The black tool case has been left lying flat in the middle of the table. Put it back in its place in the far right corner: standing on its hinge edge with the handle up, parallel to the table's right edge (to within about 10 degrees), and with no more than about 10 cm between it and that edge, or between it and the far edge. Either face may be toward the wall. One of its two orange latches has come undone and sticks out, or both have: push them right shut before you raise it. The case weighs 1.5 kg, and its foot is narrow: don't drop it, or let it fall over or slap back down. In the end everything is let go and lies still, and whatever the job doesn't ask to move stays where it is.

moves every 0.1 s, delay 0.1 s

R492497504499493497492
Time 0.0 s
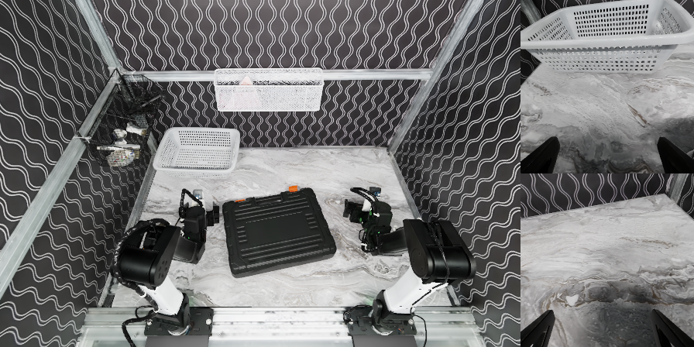C552 R595707379502546589598515490093 L443704374485536592599513511093

R484494507498485493492
R478489511498479490488
R473484515499476489492
R471483514498474489487
R469487512497473488491
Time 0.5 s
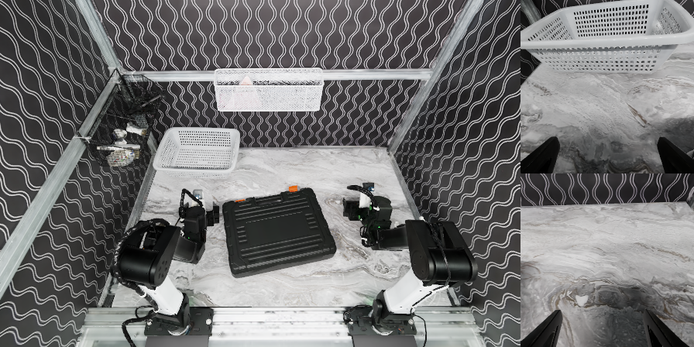C552 R589705383490549587599505509074 L443704374485536592599513511093

R468489510496472488487
R467490508496471488492
R467490507496471488488
R467491507496471488491
R467493506495472488487
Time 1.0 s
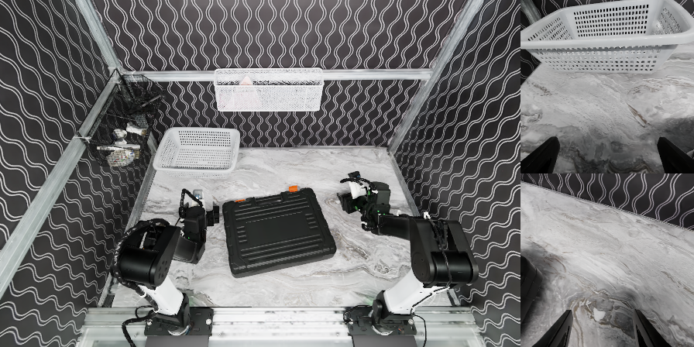C552 R580699389471554579592491539054 L443704374485536592599513511093

R467495505494472489492
R467501504493472489488
R467505502492472488491
R466508502492472488487
R466508502492471488491
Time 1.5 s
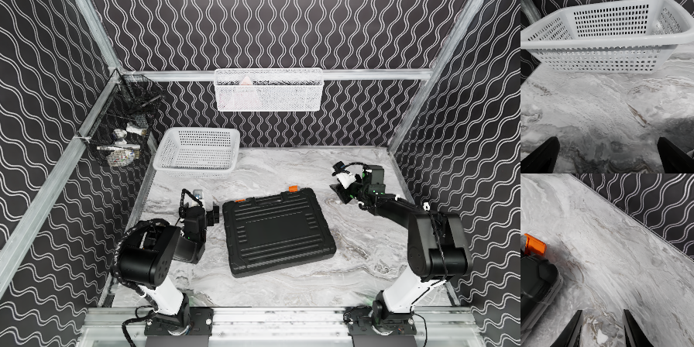C552 R569695394458562566573479566034 L443704374485536592599513511093

R466509502492472489487
R466510501492472489491
R466511500491472489487
R466512500491472489491
R467513499491472489490
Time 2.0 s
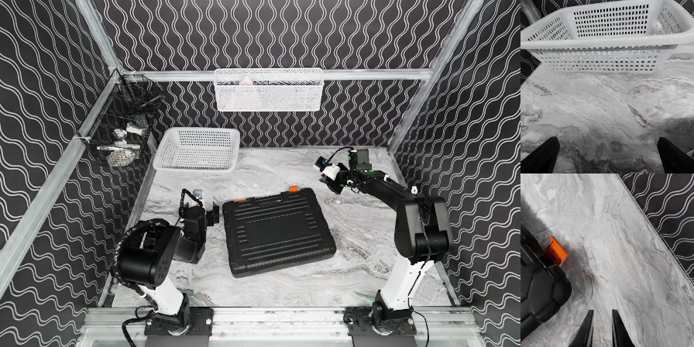C552 R557694400450572549544473585013 L443704374485536592599513511093

R467514497491472489494
R468516496490472489492
R468518495490473489500
R471520494490474490500
R475522491490477490500
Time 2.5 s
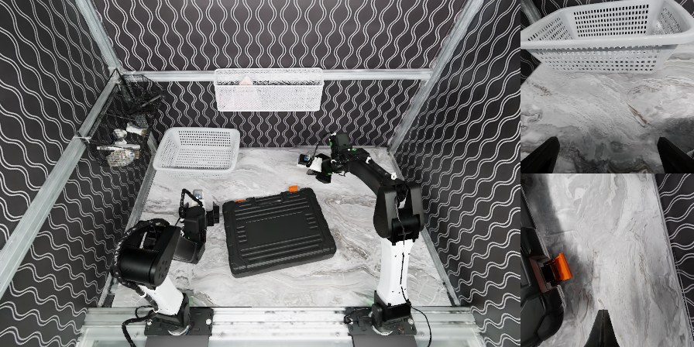C552 R544696406449580531511471595000 L443704374485536592599513511093

R481521489490480491500
R489517486491487494500
R492516486491489494500
R494515488492491495500
R492514493493491495500
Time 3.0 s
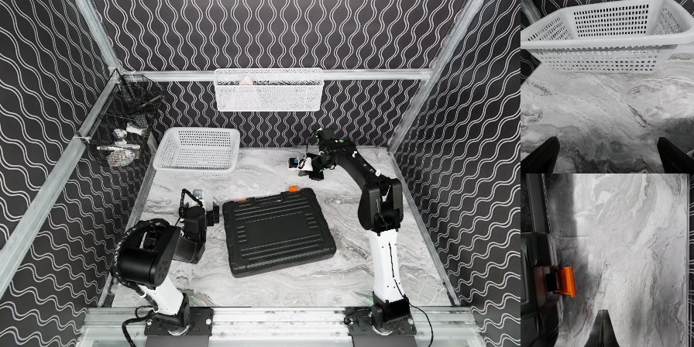C552 R539699407451585519492474596000 L443704374485536592599513511093

R491516491493491495500
R492516490492492495500
R492516490492492495500
R493515490493493495500
R496514488493494496500
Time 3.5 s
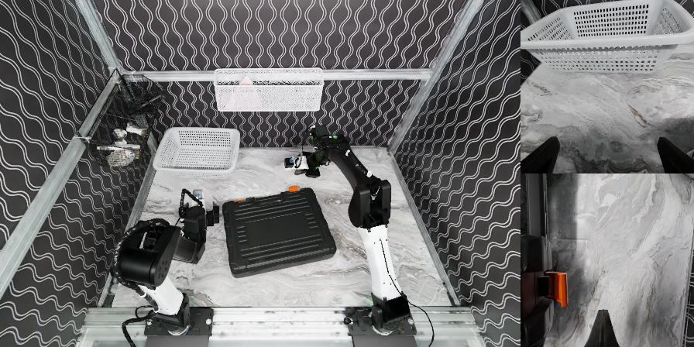C552 R535701409453587514483475595000 L443704374485536592599513511093

R499513486492496496500
R500511487493498497500
R500511489494499498500
R500512489494499498500
R499511489494499499500
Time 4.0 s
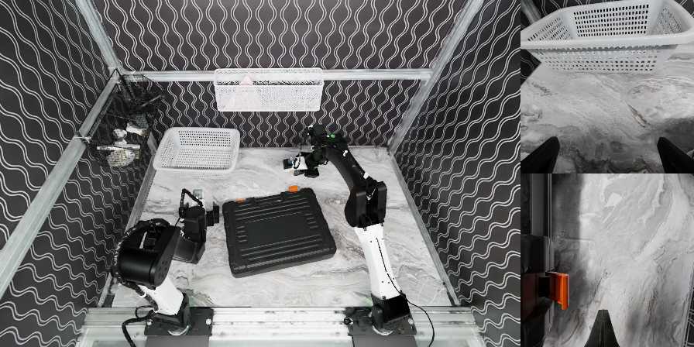C552 R535702408454588512480477595000 L443704374485536592599513511093

R499509491495499499500
R499508493496499499500
R499507496497499499500
R500505498
hold
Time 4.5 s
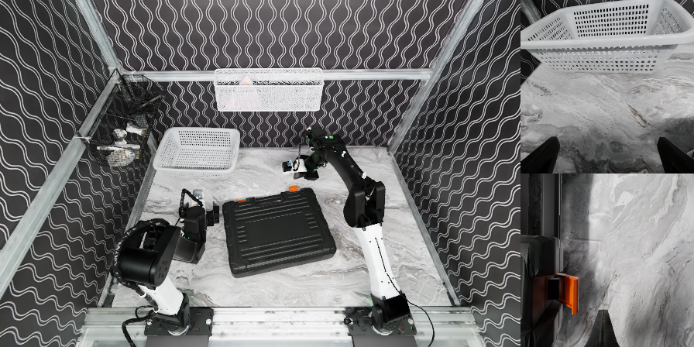C552 R535705405456590506479483596000 L443704374485536592599513511093

R500495502
R500494503
R500494503
R500494503
R500497501
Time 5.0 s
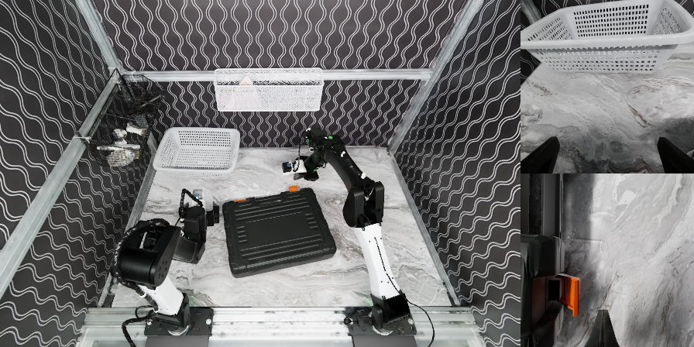C552 R535704406456589507479482596000 L443704374485536592599513511093

hold
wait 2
R496511496496501500500
R491522494493501499500
R488527490491501498500
R487532486488501498500
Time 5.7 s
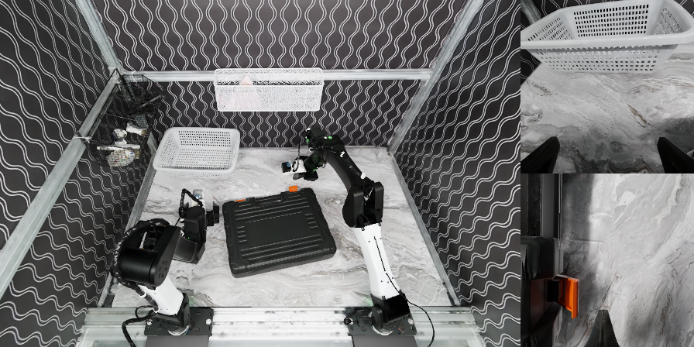C552 R534706405456589506478483596000 L443704374485536592599513511093

R492523481487502498500
R498510480488502498500
R502500481490502498500
R503497477489502498500
R503498478489502498500
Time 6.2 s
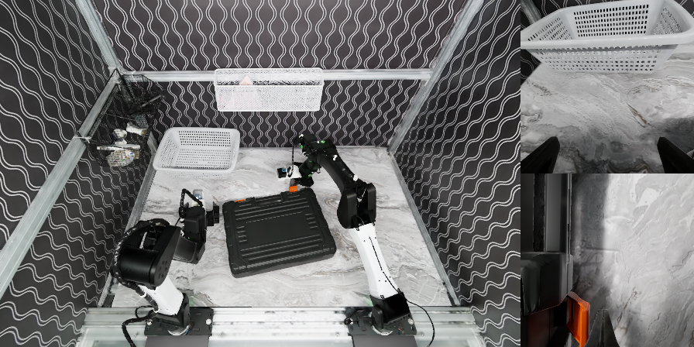C552 R531712402458591498478492597000 L443704374485536592599513511093

R504498474488502498500
R505498471487502498500
R505498469486502498500
R503498475488501498500
R502496478490501499500
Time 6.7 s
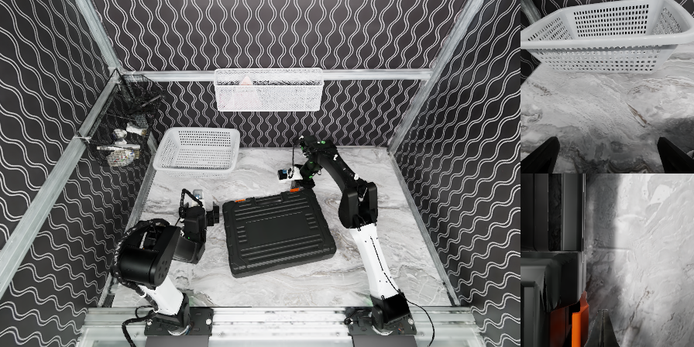C552 R533713397460591492478499598000 L443704374485536592599513511093

R501494479492501500500
R501495477491501499500
R502495476490501499500
R500496479491501500500
R500496480491501500500
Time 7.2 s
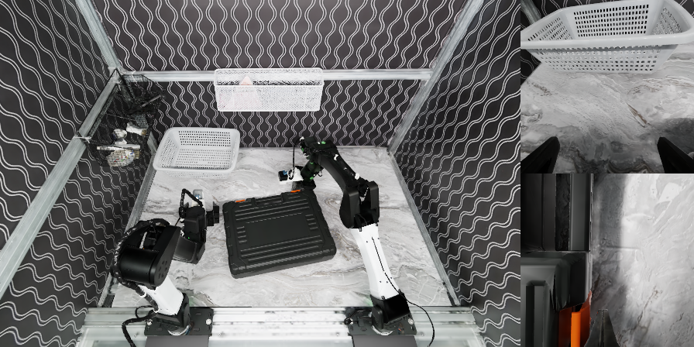C552 R533713396460591492478499598000 L443704374485536592599513511093

R500496480491501499500
R500496481491501500500
R500496481491501500500
R500496481491501500500
R500496481491501500500
R500496483492501500500
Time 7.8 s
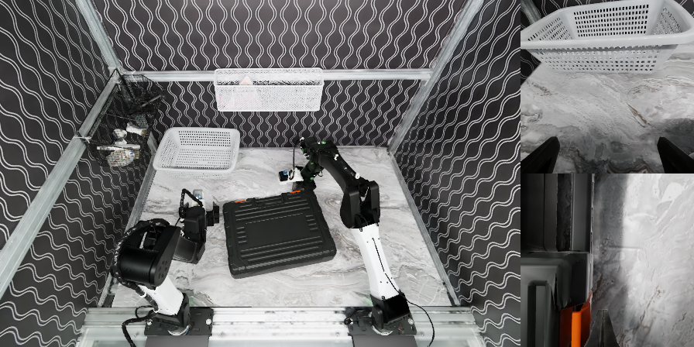C552 R534712394460591490479502598000 L443704374485536592599513511093

R499497487494501500500
R498498492496500500500
R498498496
R497499499
R497499502
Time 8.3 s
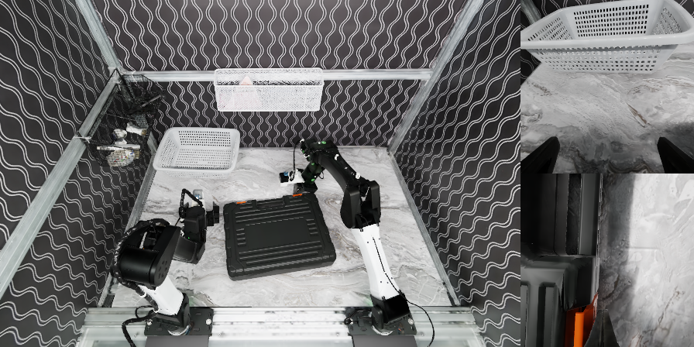C552 R534712390461591484480509598000 L443704374485536592599513511093

R497499503
R497499504
R492489507504501500514
R487480511505502500506
R480476507507505499508
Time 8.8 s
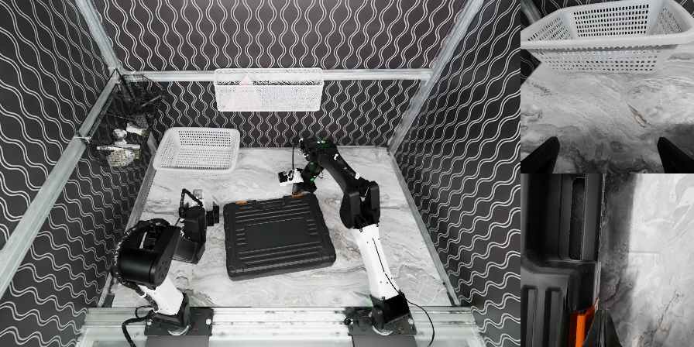C552 R532709390461591484480508598006 L443704374485536592599513511093

R478481502507507497500
R479495497505507496517
R480493505509506498513
R482497505508504498507
R490500513509504499500
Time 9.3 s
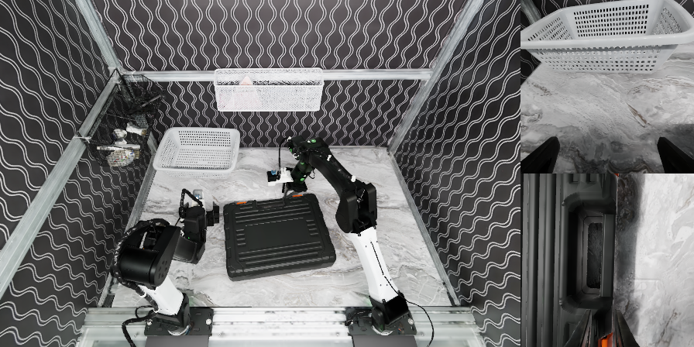C552 R521702381462591482483512598023 L443704374485536592599513511093

R494498520512504499512
R496496522513504500512
R496494523513503500507
R494493522513502501500
R493494521513502501500
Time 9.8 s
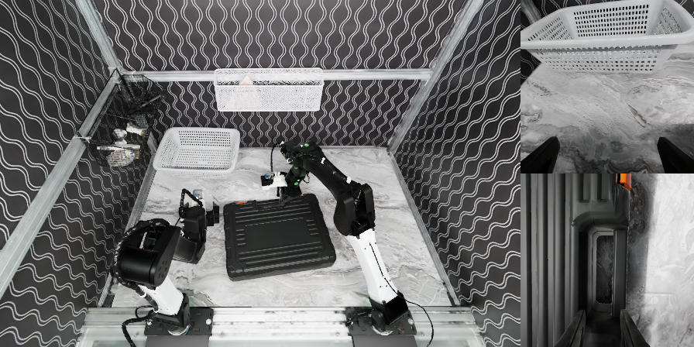C552 R517703379463591482484513598035 L443704374485536592599513511093

R493494519513502501500
R494494518512502500500
R494494518511502500500
R496495518510502500500
R498496519510501500500
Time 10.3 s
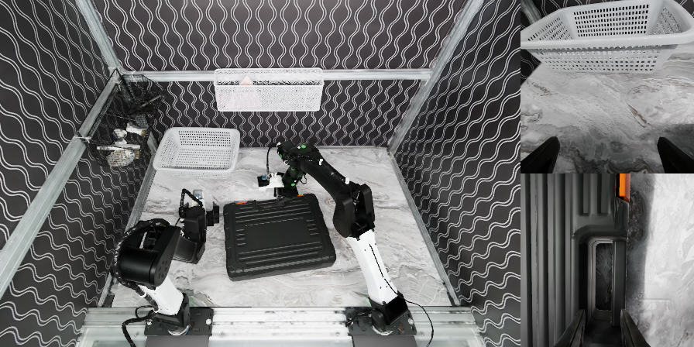C552 R515703378463591484485511598035 L443704374485536592599513511093

R500496519510501501500
R500496519510501501500
R500496519510501501500
R500496519510501501500
R500496519510501500500
R500496517509501501500
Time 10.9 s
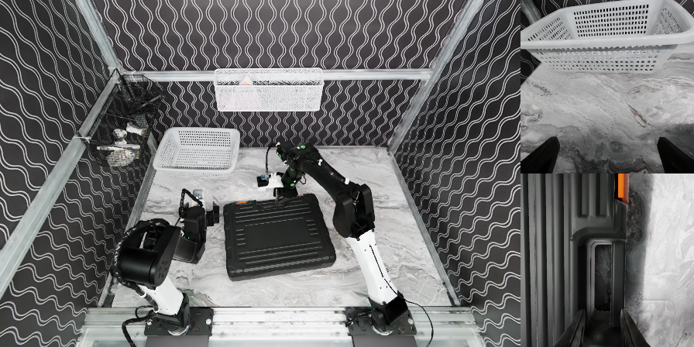C552 R515703379463592486485509598035 L443704374485536592599513511093

R500496514507501501500
R500497510505501501500
R501499507
R501500503
hold
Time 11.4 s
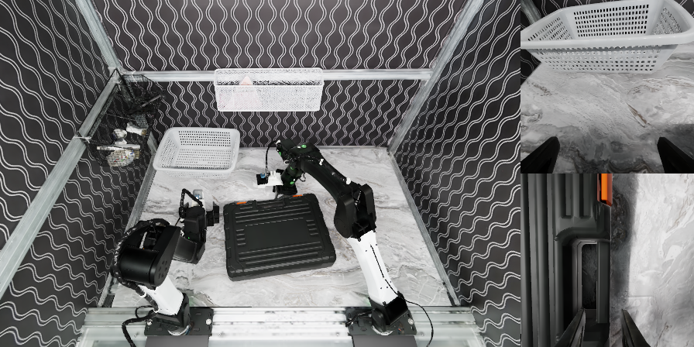C552 R514702382462592493486502599035 L443704374485536592599513511093

hold
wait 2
R496510498
R491520498
R488527499
R485527500
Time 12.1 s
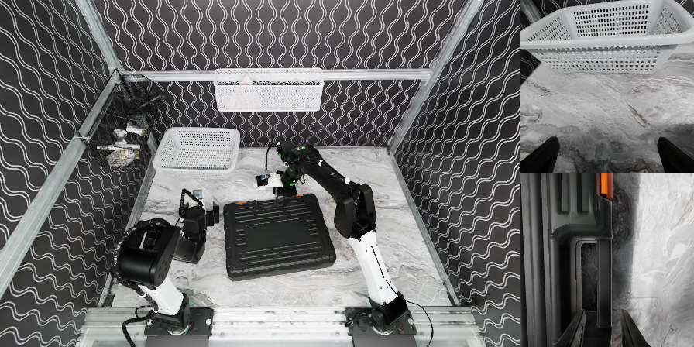C552 R514705382463592492487503599035 L443704374485536592599513511093

R485523500
R487523500
R489523501
R491524501
R493524500
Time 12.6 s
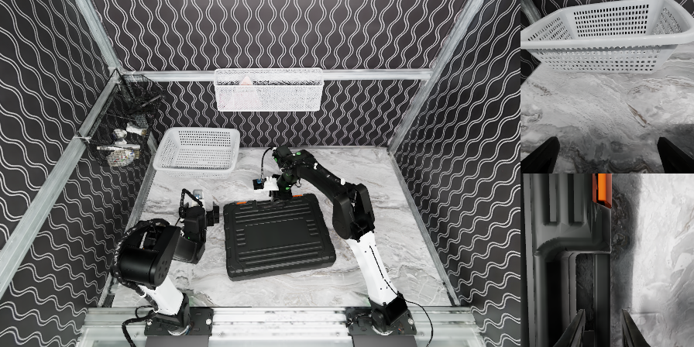C552 R510709382461592495487500599035 L443704374485536592599513511093

R494527497497499498500
R494529496497499498500
R494532496496499498500
R495531496496499497500
R497528496496499497500
